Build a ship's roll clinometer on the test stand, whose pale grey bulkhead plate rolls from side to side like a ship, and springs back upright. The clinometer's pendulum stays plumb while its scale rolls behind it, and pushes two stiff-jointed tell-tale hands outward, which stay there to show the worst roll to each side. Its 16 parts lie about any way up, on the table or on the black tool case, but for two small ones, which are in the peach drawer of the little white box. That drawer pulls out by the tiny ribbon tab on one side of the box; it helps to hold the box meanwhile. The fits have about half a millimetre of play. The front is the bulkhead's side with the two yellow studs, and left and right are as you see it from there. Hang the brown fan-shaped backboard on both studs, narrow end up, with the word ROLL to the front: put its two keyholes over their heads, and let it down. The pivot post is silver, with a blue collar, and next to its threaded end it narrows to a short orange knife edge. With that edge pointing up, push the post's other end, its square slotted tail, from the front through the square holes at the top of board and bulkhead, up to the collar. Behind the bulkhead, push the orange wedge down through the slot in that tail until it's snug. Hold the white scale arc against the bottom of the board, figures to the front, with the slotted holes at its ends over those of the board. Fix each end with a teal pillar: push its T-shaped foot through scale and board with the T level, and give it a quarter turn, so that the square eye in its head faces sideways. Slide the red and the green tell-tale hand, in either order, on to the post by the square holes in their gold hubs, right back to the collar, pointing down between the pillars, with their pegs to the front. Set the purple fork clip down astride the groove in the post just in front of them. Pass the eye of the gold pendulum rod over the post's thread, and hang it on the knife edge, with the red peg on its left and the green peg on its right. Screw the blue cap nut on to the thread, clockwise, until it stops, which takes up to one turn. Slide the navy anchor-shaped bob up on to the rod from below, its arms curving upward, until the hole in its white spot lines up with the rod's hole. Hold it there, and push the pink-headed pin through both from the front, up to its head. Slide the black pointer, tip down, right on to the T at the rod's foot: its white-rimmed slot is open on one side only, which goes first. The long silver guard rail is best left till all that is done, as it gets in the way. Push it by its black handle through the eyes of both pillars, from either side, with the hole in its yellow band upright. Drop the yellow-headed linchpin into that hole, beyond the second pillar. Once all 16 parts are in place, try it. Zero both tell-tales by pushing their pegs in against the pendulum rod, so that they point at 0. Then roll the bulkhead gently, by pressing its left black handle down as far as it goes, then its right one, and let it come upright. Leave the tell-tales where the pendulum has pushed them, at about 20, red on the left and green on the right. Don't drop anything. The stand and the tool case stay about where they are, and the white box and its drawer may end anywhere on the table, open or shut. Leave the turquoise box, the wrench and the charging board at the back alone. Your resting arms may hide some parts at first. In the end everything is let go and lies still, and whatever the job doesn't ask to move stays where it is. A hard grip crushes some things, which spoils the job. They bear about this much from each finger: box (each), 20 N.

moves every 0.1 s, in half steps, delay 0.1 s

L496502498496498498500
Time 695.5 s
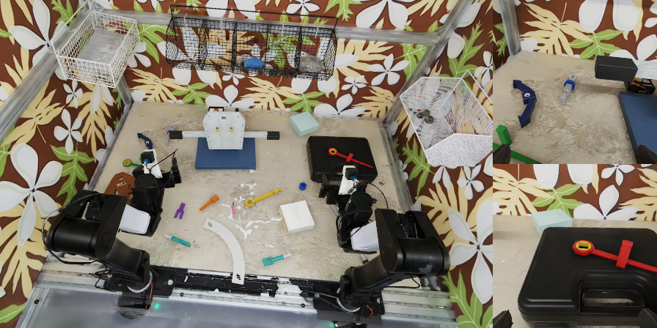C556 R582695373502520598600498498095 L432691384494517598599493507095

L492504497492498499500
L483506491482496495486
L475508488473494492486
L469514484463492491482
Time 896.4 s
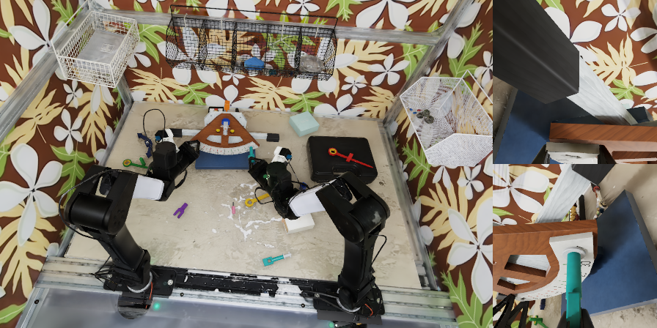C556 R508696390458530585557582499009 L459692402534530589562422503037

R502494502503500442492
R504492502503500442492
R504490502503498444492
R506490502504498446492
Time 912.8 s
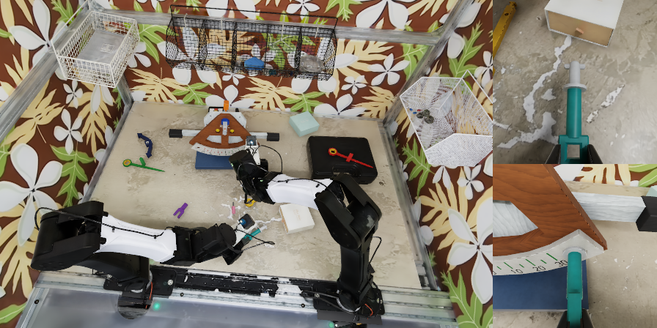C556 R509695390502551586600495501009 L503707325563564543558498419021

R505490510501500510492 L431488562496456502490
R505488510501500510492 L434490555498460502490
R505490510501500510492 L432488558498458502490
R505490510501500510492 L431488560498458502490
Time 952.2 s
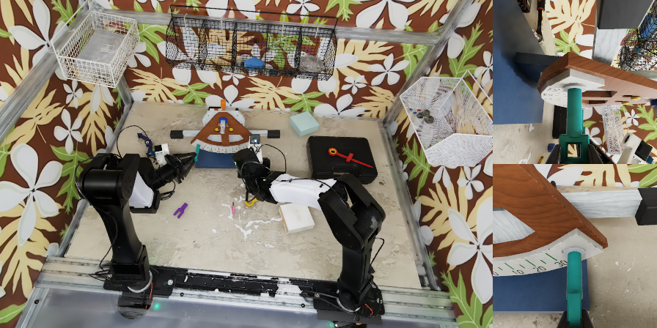C556 R510694391499550586600501500009 L460694391573505568504400502021

R498506496 L495490490510496497490
R498506496 L495490490510496497490
R498506496 L495490490510496499490
R498506496 L497490490510496499490
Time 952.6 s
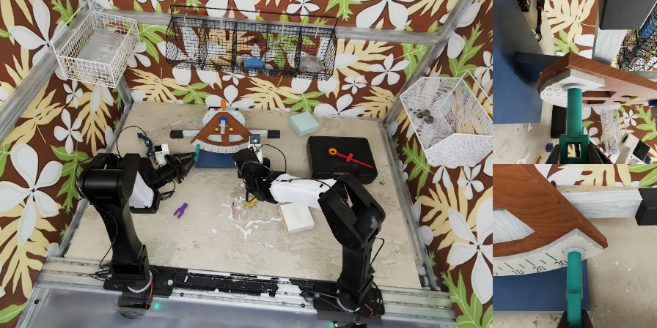C556 R510694391499551586600501500009 L460693391573504568503400502021

R498506498 L495490490510496499490
R498506498 L495490490510496499490
R498504498 L495490490510496499490
R498504498 L497490490510496499490
R498506498 L495490490510496499490
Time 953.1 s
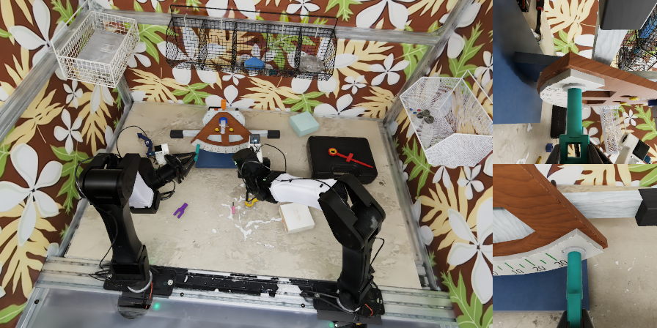C556 R510694391499551586600501500009 L460693391573504568503400502021

R498504498 L495490490510496499490
R502502500 L495490490510496499490
R504502502500502500492 L497490490510496499490
R504500504500502500526 L495490490510496499490
R506500504500502500526 L495492490508496499490
R502500502500500500520 L495492490508496499490
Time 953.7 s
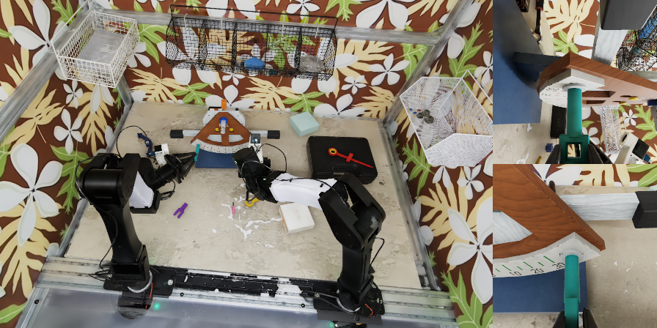C556 R513693393502550587600501497033 L460693391573504568503400502021

R485508489498494500500 L495492490508496499490
R478508482498492500500 L495494490508496499490
R476508480498492500500 L495494490508496499490
R475500468498492500500 L497494490508496499490
R477494458498492500500 L497494490506496500490
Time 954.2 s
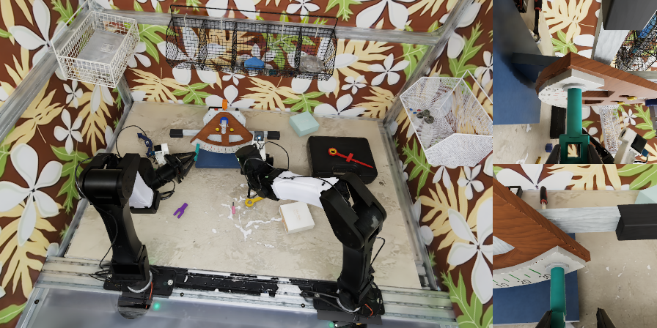C556 R513693393503550587600501496034 L460693391573503568503400501021

R478488446498490498500 L495494490506496500490
R481488439496490498500 L495496490506496500490
R483500437492490497500 L495496490506496500490
R483516441490490495500 L495496490506496500490
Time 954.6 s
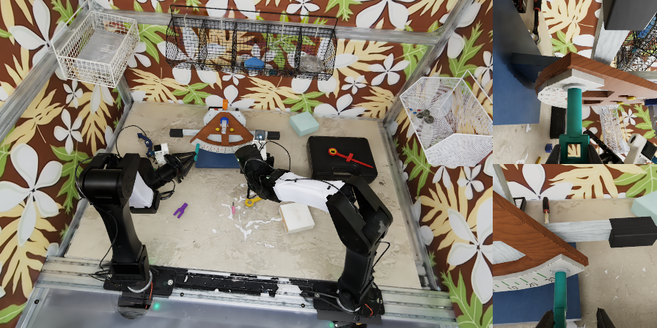C556 R513686390502546589600505495034 L460693391573503568503400501021

R486526445487490493500 L495496490506496500490
R486532451487488491500 L495496490506496500490
R484528453489488493500 L497496490506496500490
R484522453489488493500 L497496490506496500490
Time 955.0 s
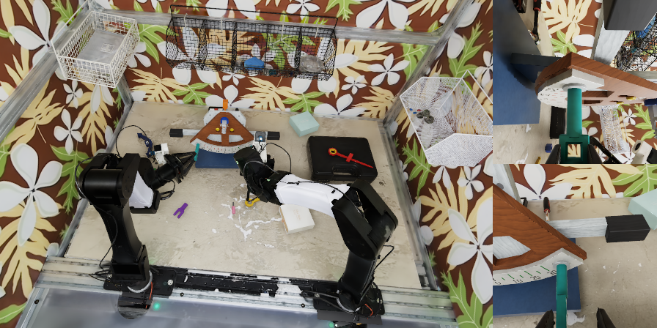C556 R513685387503547588600504494034 L460693391573503568503400501021

R482520449490488495500 L495496490506496500490
R482520451490488495500 L495496490506496500490
R482524457490488495500 L495496490506496500490
R485530461489488493500 L495496490506496500490
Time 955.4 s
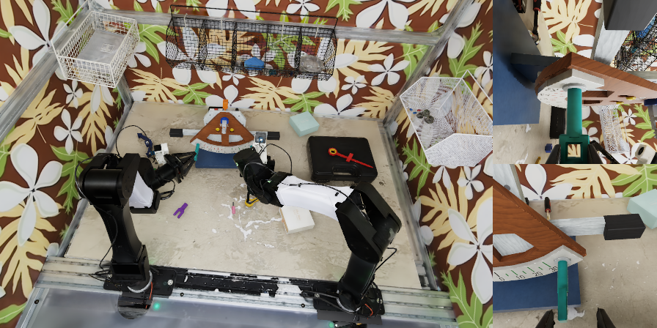C556 R513683385503547588600504494034 L460693391573503568503400501021

R485532463489488493500 L495496490506496500490
R483532465489488493500 L495496490506496500490
R483530465489488493500 L497496490506496500490
R481528465490488495500 L497496490506496500490
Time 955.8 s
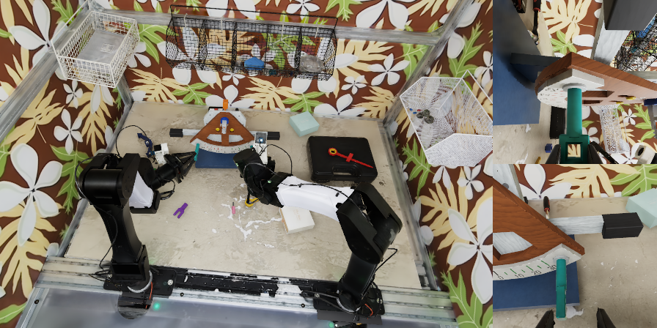C556 R513684384503548588600503495034 L460693391573503568503400501021

R484524471492490495500 L495496490506496500490
R489516483494492498500 L495498490506496500490
R493508493496494500500 L495496490506496500490
R496504498 L497496490506496500490
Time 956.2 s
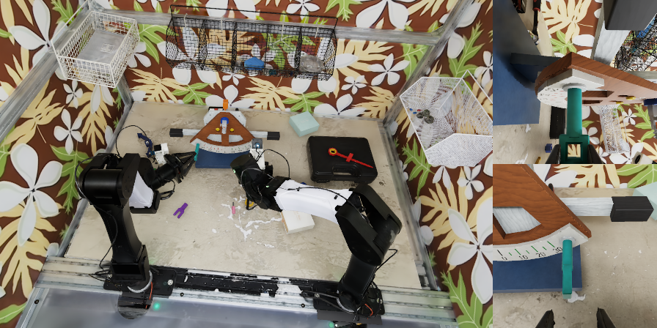C556 R511687381501551586600501498034 L460693391573503568503400501021

L495496490506496500490
L495496490506496500490
L495498490506496500490
L495498490506496500490
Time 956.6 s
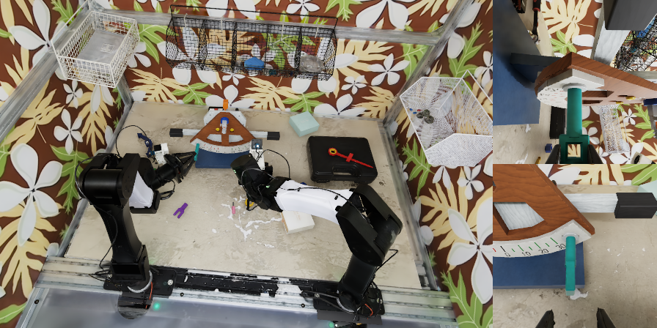C556 R511688381500551586600501500034 L460693391573503568503400501021

L495498490506496500490
L497498492
L500498494504498500490
L498500498502498500526
L498500500500498500526
L498504498498500500521
L501528484486500501500
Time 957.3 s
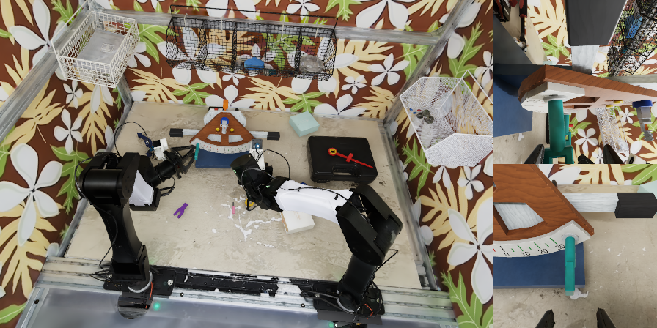C556 R511688381500551586600502500034 L460689393573498568503400494046

L500532480486500501500
L500534480484500501500
L490532471484500501500
L479532462484500501500
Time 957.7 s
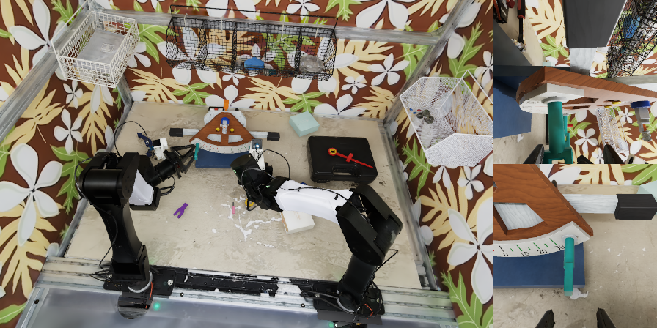C556 R511688381499551586600501500034 L460688393573498569504400494046

L472532454484502499500
L472532454484504499500
L480534455484506499500
L488532457484508499500
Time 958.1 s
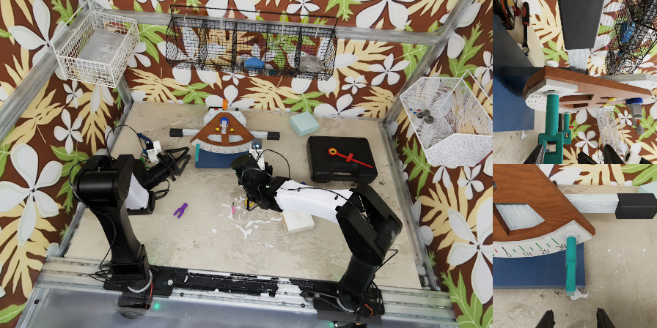C556 R510687381499551586600501500034 L454689390571499571504400494046

L493530458486508499500
L497528464486508499500
L499528466486506499500
L497524466488506499500
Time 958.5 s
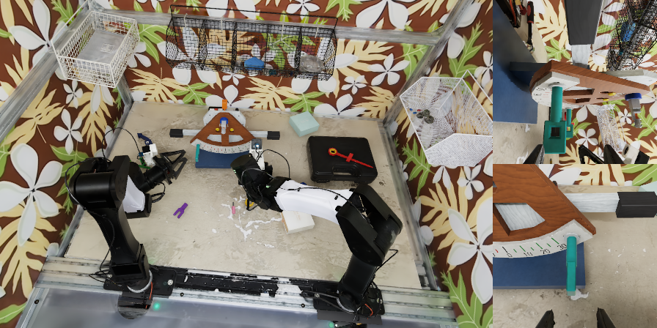C556 R510687381499551586600502500034 L452689388571499570504400495046

L495526464488506499500
L493526464488506499500
L499524468488506499500
L504522472490506499500
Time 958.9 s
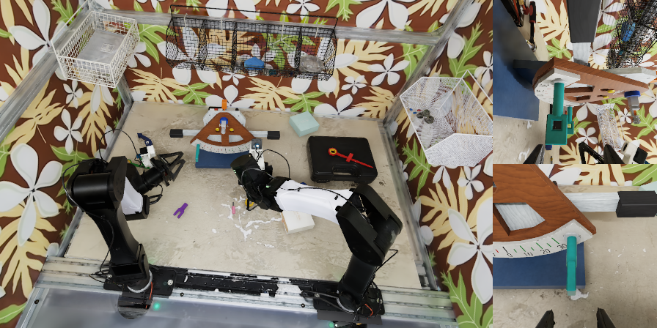C556 R510687381499551586600502500034 L450689386571500570504400496046

L508522473490506499500
L506524475488506499500
L506524475488506499500
L506524477488504499500
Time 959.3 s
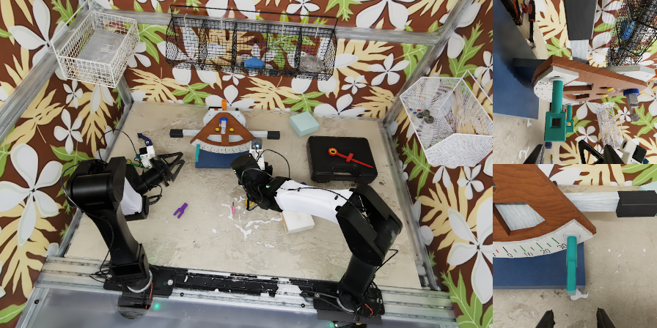C556 R510687381499551586600502500034 L450689385572500569504400496046

L505524482490504499500
L503518490492502499500
L502512494494502498500
L500510498
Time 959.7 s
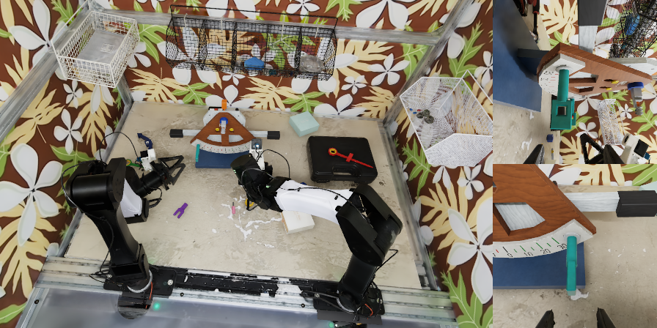C556 R510687381499551586600502500034 L451691383573501568504400498046

L500510500
L500510500
L500510500
L500510500
L500508500
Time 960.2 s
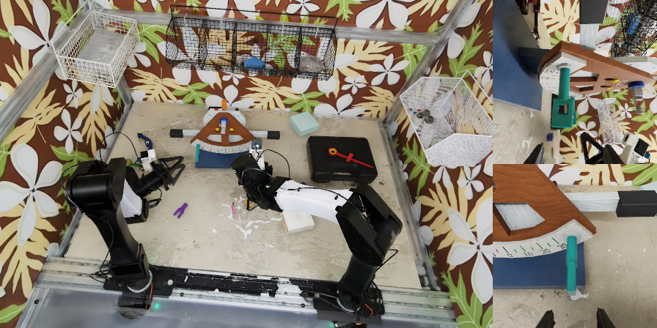C556 R510687381499551586600502500034 L451691383573502568504400499046

L500506500
hold
hold
R519502507496500498500 L495504506496498504500
R537502513492498497500 L487504511495496506500
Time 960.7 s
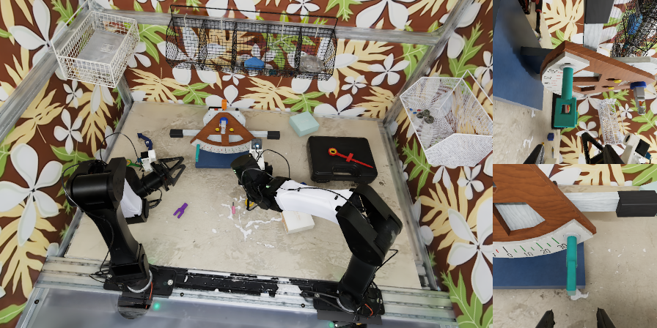C556 R510687381499551586600501500034 L451692383573502568504400499046

R562504519484494495500 L478506520493492511500
R580506524475490494500 L470500528495490516500
R584506521469486494500 L467498537495490518500
R557512509473484494500 L470500530493490517500
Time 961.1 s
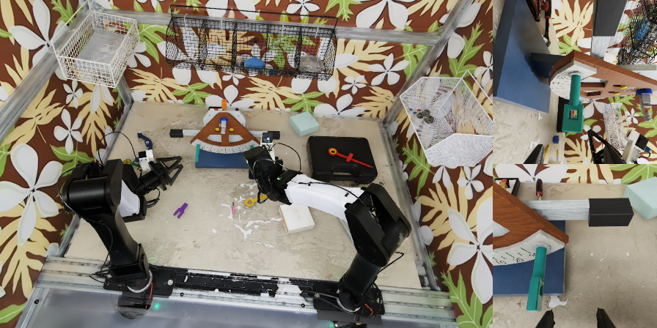C556 R523687386501557582600500498034 L448692385571508570509400502046

R550516504469480494507 L463508535489488519500
R553512506469478494507 L455512540486484523500
R559506509468478497500 L448510546486482527500
R572494518470480498500 L447508544484484529500
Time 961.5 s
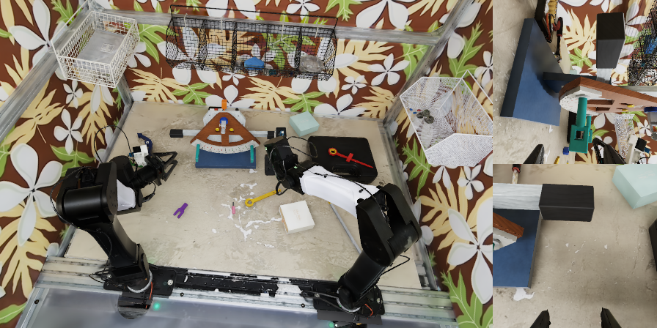C556 R537690390500570572600496504040 L441693392564518574520402507046

R568494517470478498500 L449514536482484530500
R563498513468476499500 L448516532480486530500
R542502503474478498500 L460514521484488525500
R544512502470478498506 L461512515484492525500
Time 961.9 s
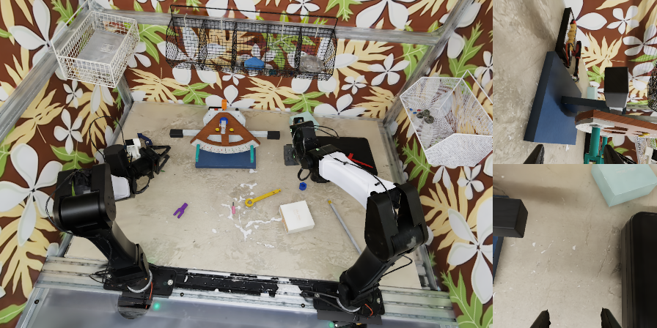C556 R549687394498576565600495508040 L434695396557530576530406515046

R550524502466478497506 L463510509482496526500
R563526511462478497500 L457504510480496528500
R553526506468482499500 L466498507486498523500
R550528500466482499500 L470500498482500526500
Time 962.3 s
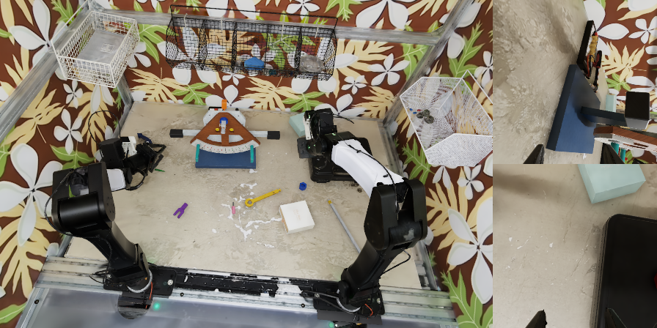C556 R561687398498583556599494513045 L429697399552542575539411523046

R550528498462480499500 L467504493480502526500
R561526505460478499500 L461502495478502528500
R552526500466484501500 L467498495482502524500
R554528492464484501500 L469504490478502526500
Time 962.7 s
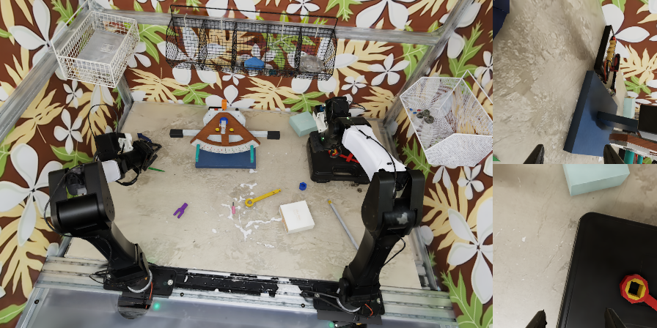C556 R572688402497589546598493519045 L424698399547553571549418529046

R553528490462482503500 L467512487474502526500
R562526499460480503500 L459512489472502528500
R568530495460482503500 L447518490467502535500
R565532485458482503500 L443528485461502539500
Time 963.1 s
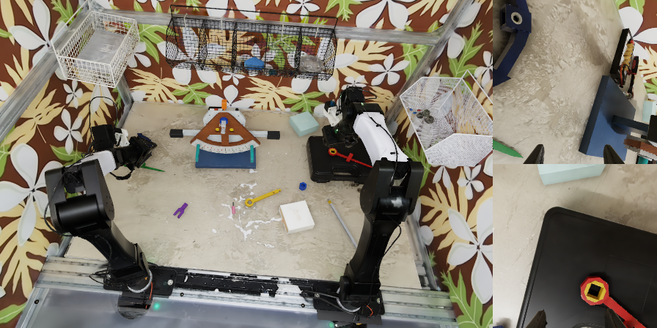C556 R583688406498594535597493525045 L418698400540564565559427535046

R530532473464484505500 L438530481455502542500
R503528468473488508500 L438532475453504544500
R485526465477490510500 L437530471451504544500
R484520475483494509500 L437530469452504546500
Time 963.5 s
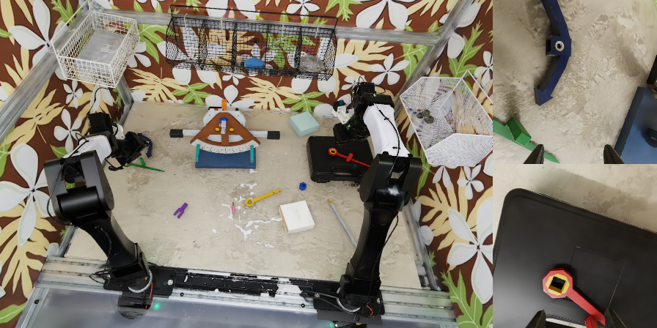C556 R589690405498597525595495529045 L409701402526581553572448545046

R483518483487496509500 L439528467450504546500
R483520485489496509500 L443524466453504542500
R487518489491498507500 L455518466461504533500
R491512493494498504500 L465514465464504529500
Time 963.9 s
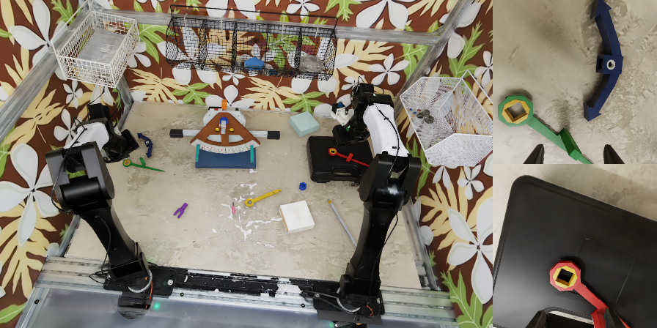C556 R588691403495598521595498531045 L399704401508592538580471552046

R496506496 L472510470468504525500
L474506476472504522500
L478504478474504520500
L482502477477502518500
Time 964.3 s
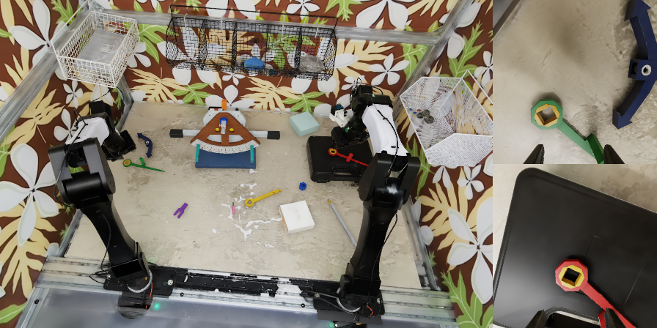C556 R588692403493598519595500531045 L395706400500596529583485553046

L484500479477502516500
L484498481479502516500
L484498481479504516500
L490498481481504512500
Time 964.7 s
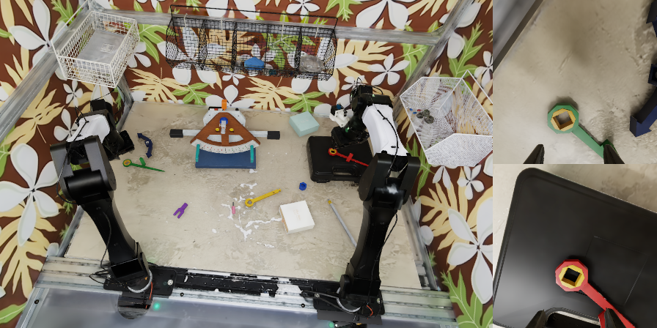C556 R588692403493598519595500531045 L392707399493597523584493554046

L496496480485502509500
L503496482486502505500
L505494484488502505500
L505494484488502503500
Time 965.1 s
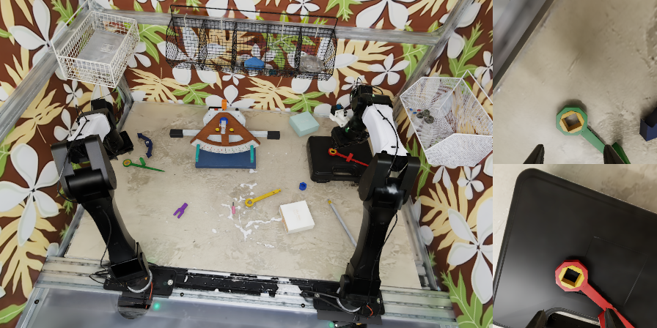C556 R588692403493598520595500531045 L391707399491597521584496554046

L505494486490502503500
L503494488492502503500
L501498488494500502500
L501500492
